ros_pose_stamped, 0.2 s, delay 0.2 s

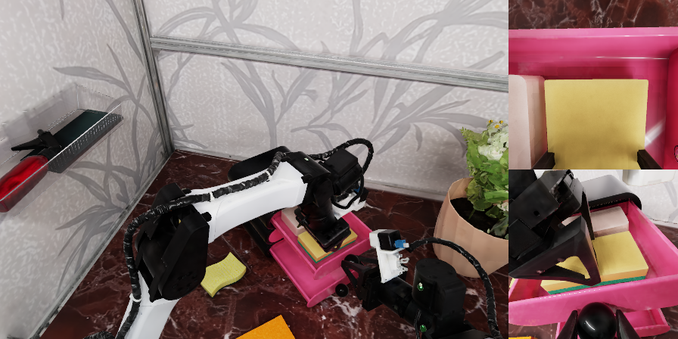R 323 -64 149, 63 71 -31, 69 -70 -20, 30. L 376 -3 152, 25 -24 -94, -69 -72 0, 55. Camera -110 29 760, 72 20 -66, 27 -96 0
right_pose: {position: {x: 0.3234, y: -0.0640, z: 0.1494}, orientation: {x: -0.770, y: -0.252, z: -0.507, w: 0.294}}
right_gripper: {position: 0.0305}
left_pose: {position: {x: 0.3756, y: -0.0030, z: 0.1524}, orientation: {x: 0.914, y: -0.365, z: 0.165, w: 0.065}}
left_gripper: {position: 0.0554}

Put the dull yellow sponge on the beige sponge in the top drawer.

right_pose: {position: {x: 0.3236, y: -0.0639, z: 0.1494}, orientation: {x: -0.770, y: -0.253, z: -0.507, w: 0.294}}
right_gripper: {position: 0.0000}
left_pose: {position: {x: 0.3764, y: -0.0036, z: 0.1532}, orientation: {x: 0.914, y: -0.365, z: 0.165, w: 0.065}}
left_gripper: {position: 0.0772}
